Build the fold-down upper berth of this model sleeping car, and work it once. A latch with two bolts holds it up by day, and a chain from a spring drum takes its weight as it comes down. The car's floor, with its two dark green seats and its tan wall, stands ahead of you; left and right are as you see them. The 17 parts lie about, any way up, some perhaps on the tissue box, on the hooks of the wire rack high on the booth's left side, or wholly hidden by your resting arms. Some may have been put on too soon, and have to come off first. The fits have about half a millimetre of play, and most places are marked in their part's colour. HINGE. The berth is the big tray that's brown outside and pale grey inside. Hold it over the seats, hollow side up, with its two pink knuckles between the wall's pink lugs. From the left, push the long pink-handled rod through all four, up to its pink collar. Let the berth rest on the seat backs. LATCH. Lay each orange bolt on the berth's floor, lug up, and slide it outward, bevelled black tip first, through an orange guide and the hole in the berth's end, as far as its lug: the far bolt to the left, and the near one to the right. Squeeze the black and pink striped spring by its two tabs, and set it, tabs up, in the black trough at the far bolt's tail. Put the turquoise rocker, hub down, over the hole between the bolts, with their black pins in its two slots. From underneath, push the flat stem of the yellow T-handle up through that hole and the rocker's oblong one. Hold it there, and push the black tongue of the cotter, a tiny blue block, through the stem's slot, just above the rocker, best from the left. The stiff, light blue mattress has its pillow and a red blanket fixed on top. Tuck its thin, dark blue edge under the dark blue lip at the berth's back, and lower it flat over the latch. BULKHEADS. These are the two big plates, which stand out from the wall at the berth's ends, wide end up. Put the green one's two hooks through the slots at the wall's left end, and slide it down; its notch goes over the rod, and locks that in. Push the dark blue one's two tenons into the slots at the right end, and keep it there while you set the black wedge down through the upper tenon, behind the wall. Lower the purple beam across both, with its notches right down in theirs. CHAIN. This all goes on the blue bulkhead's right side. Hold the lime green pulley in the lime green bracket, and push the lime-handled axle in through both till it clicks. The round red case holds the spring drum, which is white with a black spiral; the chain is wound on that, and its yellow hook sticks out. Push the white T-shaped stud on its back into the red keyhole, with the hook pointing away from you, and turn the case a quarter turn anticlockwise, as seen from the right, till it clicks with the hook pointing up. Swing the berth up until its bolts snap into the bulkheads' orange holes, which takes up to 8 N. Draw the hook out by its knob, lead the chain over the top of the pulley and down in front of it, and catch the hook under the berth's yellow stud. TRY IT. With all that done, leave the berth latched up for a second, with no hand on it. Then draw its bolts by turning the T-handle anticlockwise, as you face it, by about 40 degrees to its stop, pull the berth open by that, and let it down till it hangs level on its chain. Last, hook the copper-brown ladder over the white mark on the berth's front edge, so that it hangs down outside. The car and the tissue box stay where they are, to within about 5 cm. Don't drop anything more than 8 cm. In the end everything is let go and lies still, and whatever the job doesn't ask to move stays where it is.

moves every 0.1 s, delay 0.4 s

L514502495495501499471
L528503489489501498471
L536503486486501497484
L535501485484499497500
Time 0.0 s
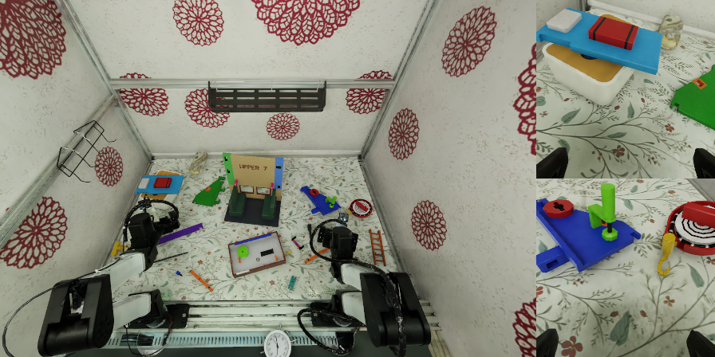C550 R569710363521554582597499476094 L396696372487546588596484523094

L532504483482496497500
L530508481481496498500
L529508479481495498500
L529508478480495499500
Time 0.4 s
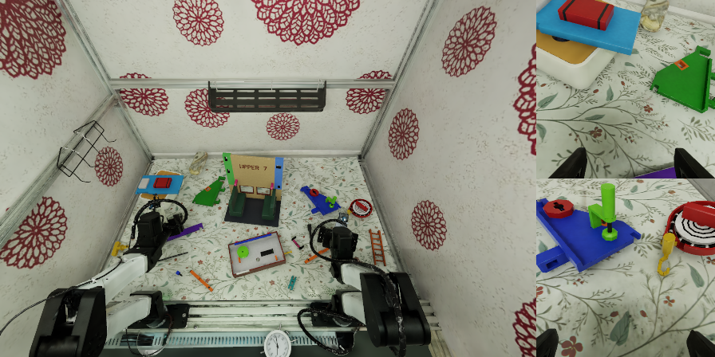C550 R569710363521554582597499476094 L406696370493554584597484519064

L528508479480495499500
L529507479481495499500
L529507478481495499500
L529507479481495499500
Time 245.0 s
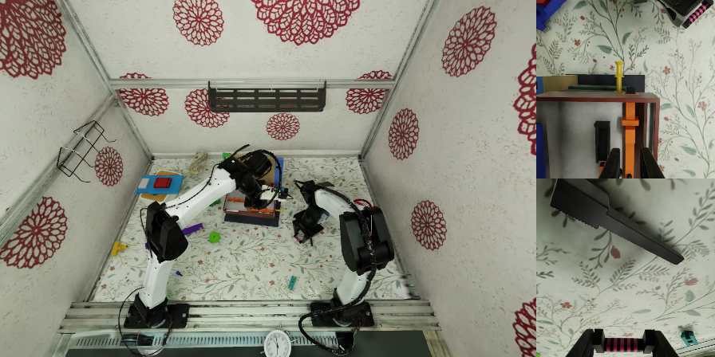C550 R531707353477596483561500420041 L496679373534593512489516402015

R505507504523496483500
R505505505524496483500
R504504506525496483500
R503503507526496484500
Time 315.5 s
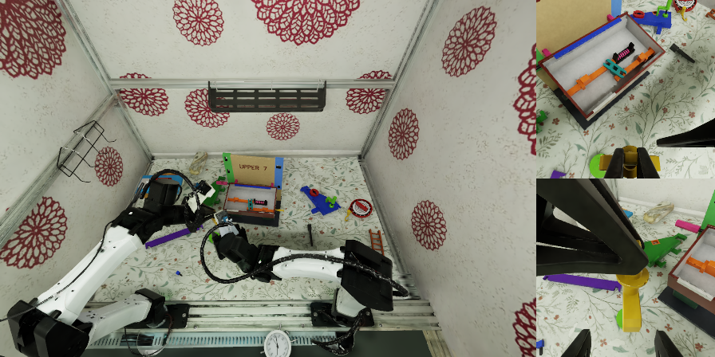C550 R458674345442539571580511559045 L455663354565563543562490422010

R499498506
R500499506
R500499506
R500499506
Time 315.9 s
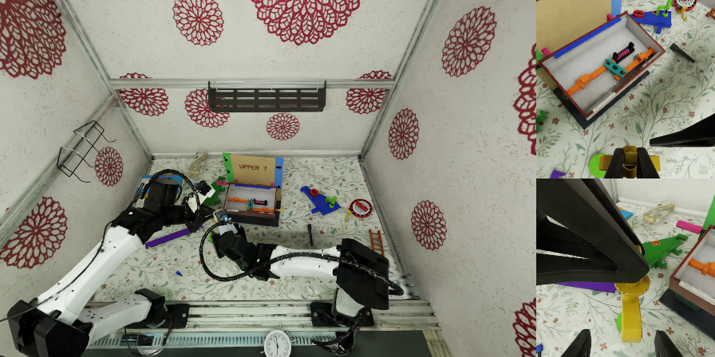C550 R457674346442539571580512559045 L455663354565563543562490422010

R500499504
hold
hold
hold
hold
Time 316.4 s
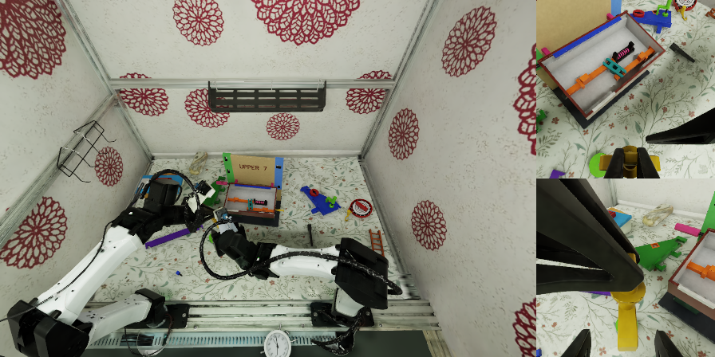C550 R457674347442538572580513558045 L455663354565563543562490422010

hold
R500500500500500499460
R500500500500500499460
R501501499499500499475
R500501499499499500488
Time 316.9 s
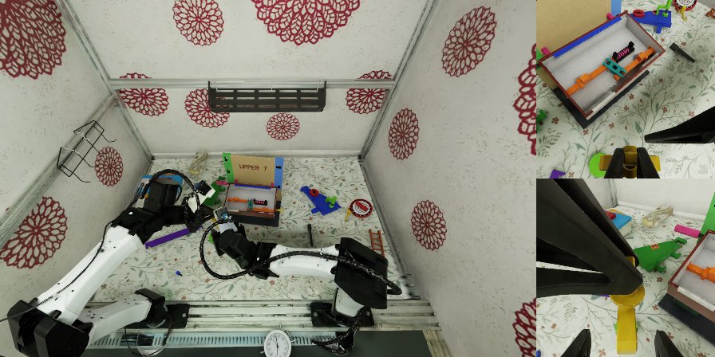C550 R457674348442538572580513558045 L455663354565563543562490422010

R500501499499499500488
R500501499499499500488
hold
hold
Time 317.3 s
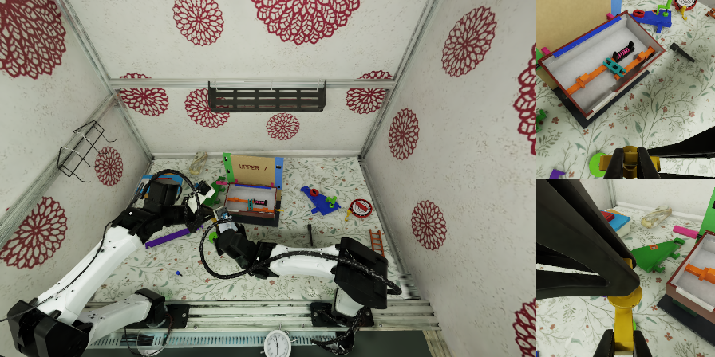C550 R457674348442538572581512558013 L455663354564563543562490422010

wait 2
L501500501500500500521
L500500501500500500521
L500499501500500500517
hold
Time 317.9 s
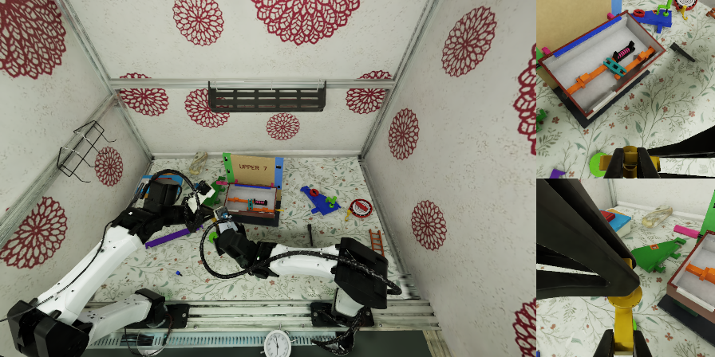C550 R457674348442538572580513558013 L455663354564563543562490422010

R501498501
R501498501
R501498501 L493493496
R501498501 L486486491
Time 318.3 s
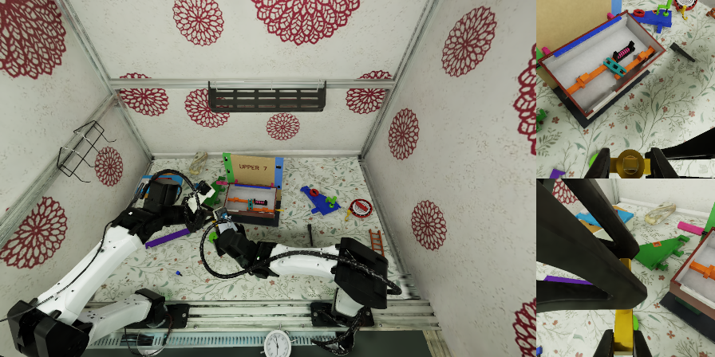C550 R457674347441539571579513559013 L455663354564563543562490422030

R501498501 L480478486
R501498501 L477471483
R501498501 L485478486502502501500
R501498501 L493490489500503501500
R501498500 L498499492499503501500
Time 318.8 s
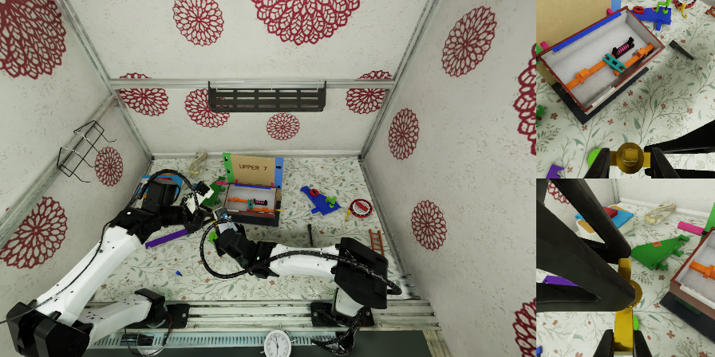C550 R457674347441539571579513559013 L453662353564564542562488423030

L498500496
L498498498
L498498499
L498497500
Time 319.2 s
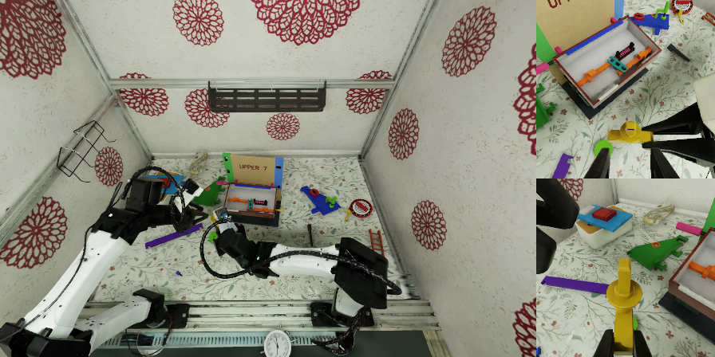C550 R457674348442539571580512559013 L449656350565563543562490422030

L499497500
L499496500
L500497500
hold
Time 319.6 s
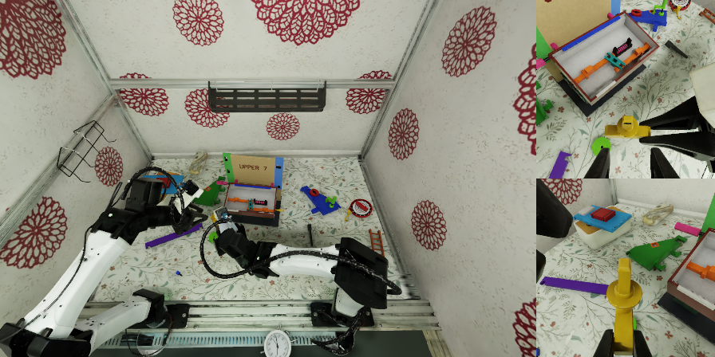C550 R457674348442539572580512559013 L449657349565564542561489422030

hold
hold
hold
hold
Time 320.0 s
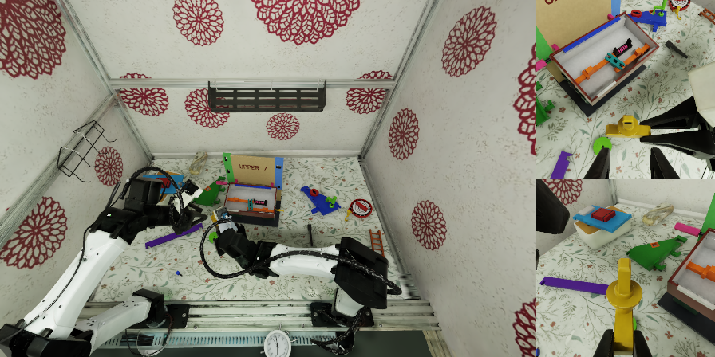C550 R457674348442539572580512559013 L448656349565563542561490421030

hold
R511511503502506498490 L496507496500504504516
R522521506503511497490 L491514493500509508516
R530529509504515496490 L488520490500512511509
R534531510504517496490 L488524487500514512500
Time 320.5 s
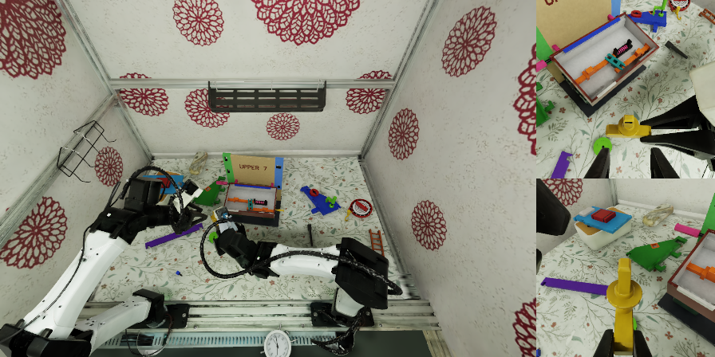C550 R457674348442538572580512559013 L448656349565563542561490421030

R533528511505518498490 L489526485499516513500
R532529511505518498490 L489527484499517513500
R533532511505518497490 L488530484498517513500
R534536511504519496490 L487530483498517513500
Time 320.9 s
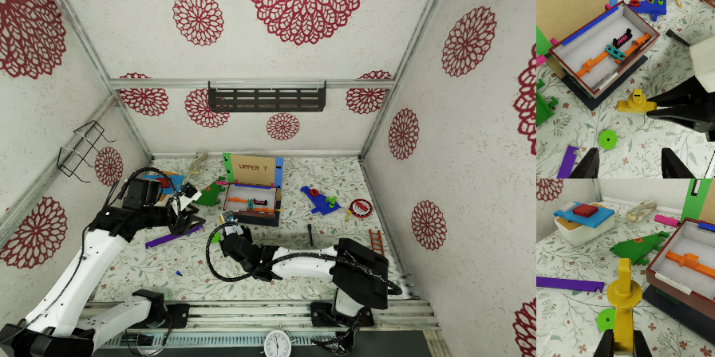C550 R464680350450538578586508551013 L445659348563567539557495418046

R534536510504518496490 L487530482498517513500
R535535510504519496490 L486533481497517514500
R537535511505519496490 L484536481496516515500
R537534511505519496490 L483537481496515516500
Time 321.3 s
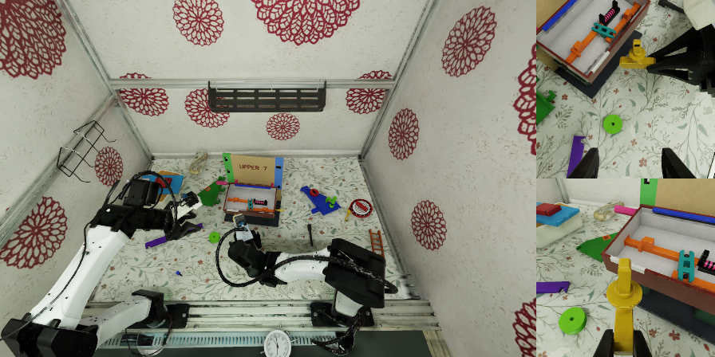C550 R474687353465535587593504536013 L442664345560574532544503410046

R528525507504514496490 L480540479496517518500
R519515506502510498490 L478542477496519520500
R511507504502506499490 L475544476495521521500
R509507503501504498490 L473545475495522522500
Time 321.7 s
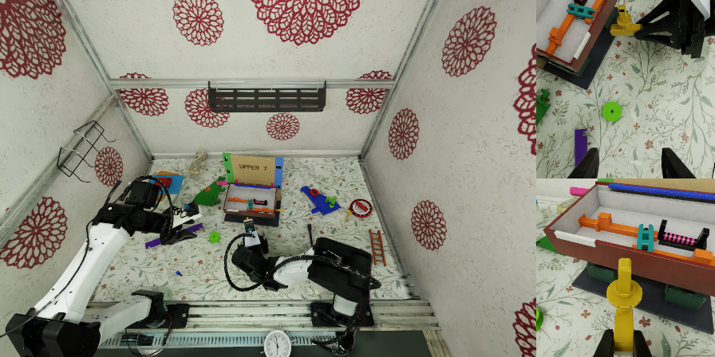C550 R483697355480532593598499521013 L438670342556580524529509405046

R508509503500504497490 L472545475496522523500
R509511502499503496490 L472544474496523523500
R508511501499502496490 L472543474496523523500
R506509501499501496490 L473541474497523523500
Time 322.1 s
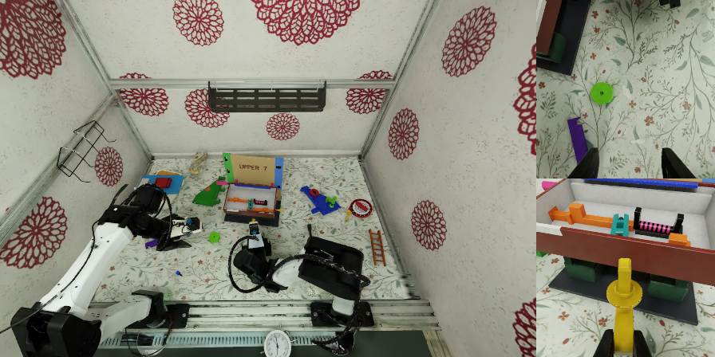C550 R487699356487529595599499513013 L433679337545588516510513401046

R503506500499501497490 L479530480497517517500
R501503500 L481526482498517516500
L482524484498515515500
L482527481497515515500
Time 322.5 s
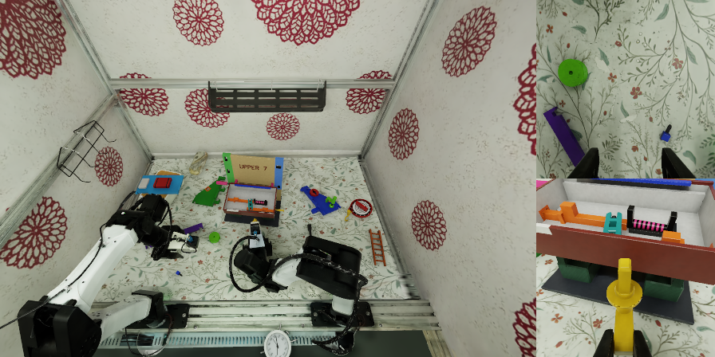C550 R488700356490529595599498511013 L426690332530595508488512401046

L486521483496511512500
R498499500 L487518485497510511500
R498498500 L488517486497509510500
R498498500 L488518484496508510500
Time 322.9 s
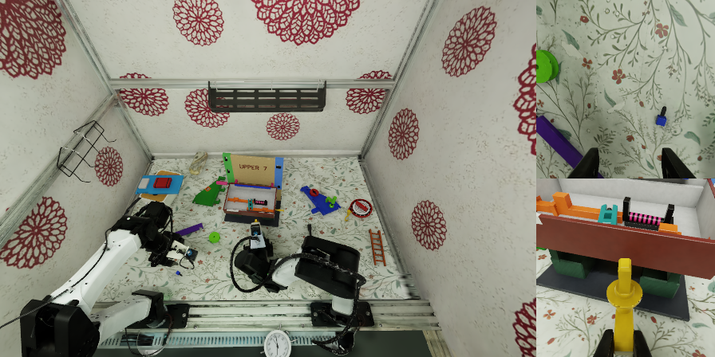C550 R489702356491530595599496510013 L422696329518598505471511405046

R498498500 L488517485496508509500
R498498500 L489515486496507509500
R498499500 L490515485496507509500
L490515485495507509500
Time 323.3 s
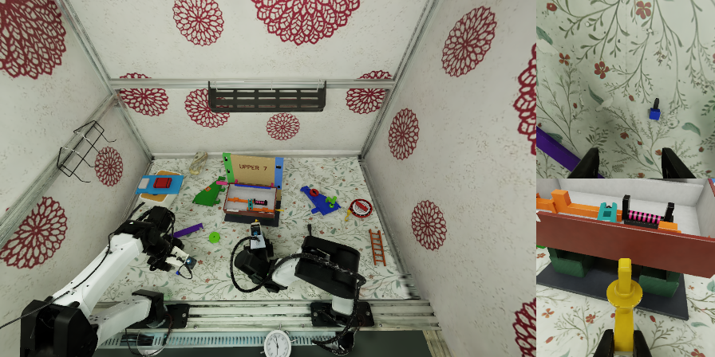C550 R490702356492530595599495510013 L419700327511599505462509408046

L491514485495506508500
L491511487495504506500
L493509487495503505500
L494508487495502504500
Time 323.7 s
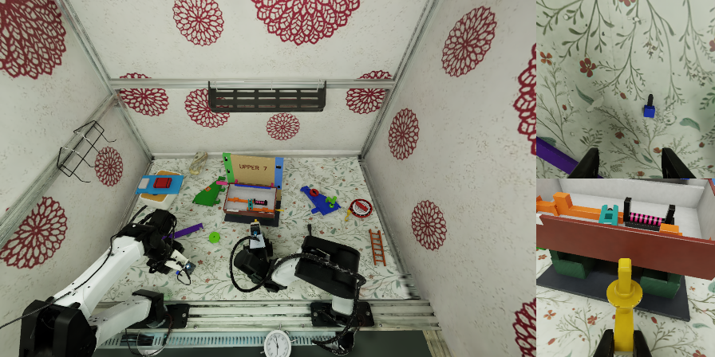C550 R489702357491530595599496510013 L418703326506600505456507410046

L494508487495501504500
L494508487495501504500
L495507489495501504500
L497504492497501503500
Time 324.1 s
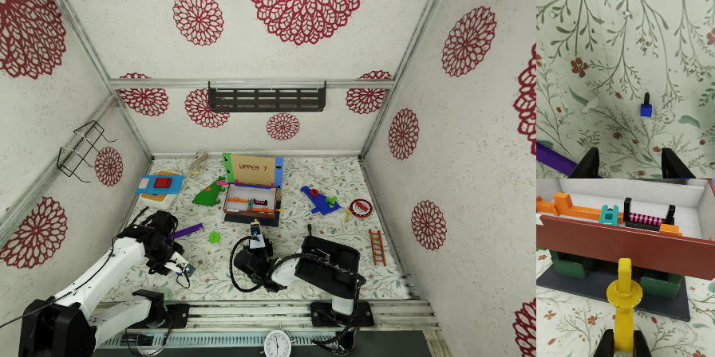C550 R489702357491530595599496510013 L417704326504600505453507412046

L498502494497500502500
L499502496
L500501497
L500500499
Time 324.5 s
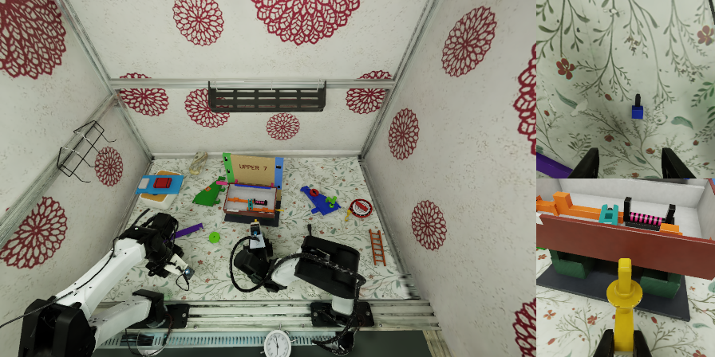C550 R489702357492530595599496510013 L416705324501600503453503412046

hold
hold
hold
hold
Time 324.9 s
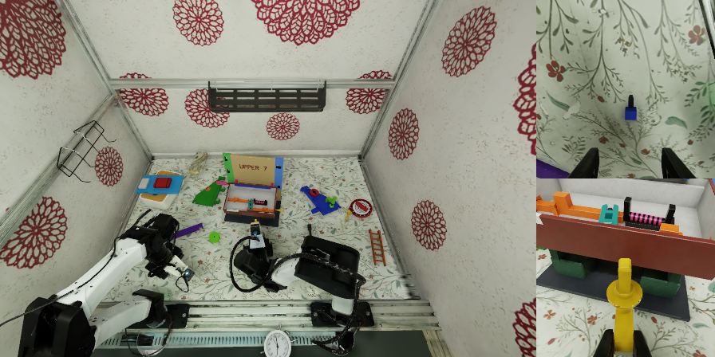C550 R489702357492530595599496510013 L415706323500600501452501412046

L500510501501500499500
L499518501
L499522501501501500500
L500520505
L501516509503502499500
L501513509504502499500
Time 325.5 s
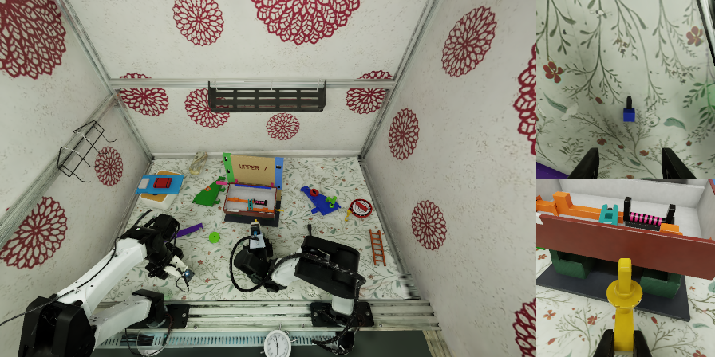C550 R489702357492530595599496510013 L415707322499600500452500412046

L501511508504502499500
L500509507503501499500
L500509506503501499500
L500510506
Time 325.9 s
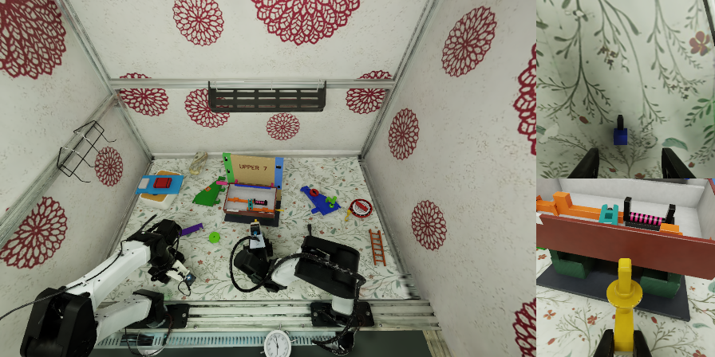C550 R489702357492530595599496510013 L415714321499600498452498412046

L500510505
L500507505
L500503506
L500501506
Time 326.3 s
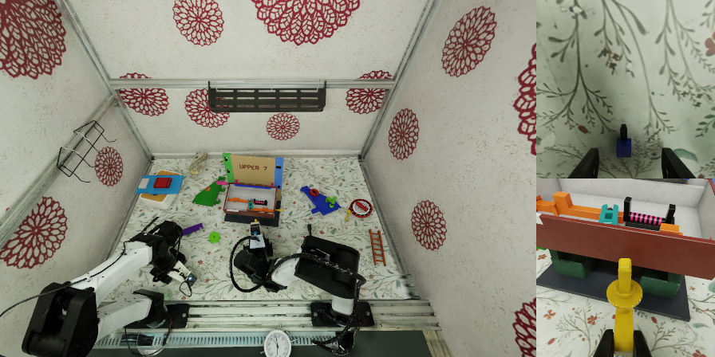C550 R489702357492530595599496510013 L415716321499600499452499412046

L500501504
L500501504
L499501503
L499501503
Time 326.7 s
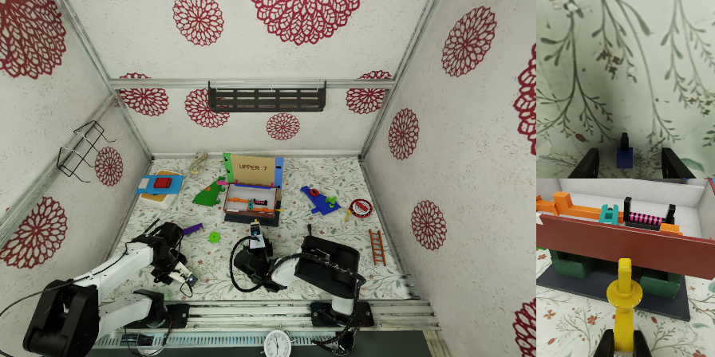C550 R489702357492530595599496510013 L415718322500600500452499412046

hold
hold
hold
hold
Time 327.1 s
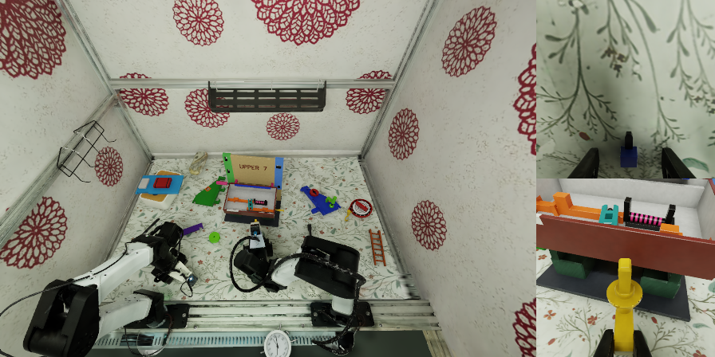C550 R489702357492530595599496510013 L415718323500600501451501413046

hold
L500500499499500500460
L501500499499500500460
L501500499500500500475
